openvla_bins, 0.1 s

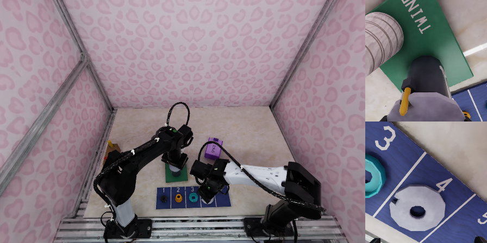R 128 329 789, 0 63 78, 75 -52 42, 77. L -35 213 828, 1 65 76, 90 32 -28, 61. Camera 884, -1 -64 -77

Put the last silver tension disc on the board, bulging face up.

131 119 133 132 120 127 201 128 127 126 128 128 128 155
